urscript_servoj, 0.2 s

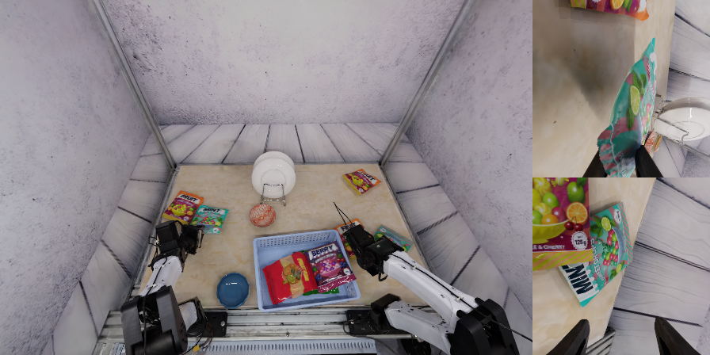R joints 24 60 33 -54 54 -13, 203 -365 119, 41 -70 -58, 31 -49 81, 55. L joints 20 67 24 0 31 -65, 308 327 88, 76 -27 -58, 55 -18 81, 21. Camera -125 68 900, 66 0 -75, -1 -100 -1
servoj([0.4186, 1.0549, 0.5822, -0.9385, 0.9454, -0.2237]) # right
rq_move(92) # right
servoj([0.3529, 1.1696, 0.4171, -0.0004, 0.5423, -1.1375]) # left
rq_move(193) # left

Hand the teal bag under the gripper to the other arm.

servoj([0.3769, 1.1209, 0.4509, -0.7202, 0.9428, -0.2492]) # right
rq_move(89) # right
servoj([0.3446, 1.2328, 0.2623, 0.2861, 0.5385, -1.1821]) # left
rq_move(255) # left
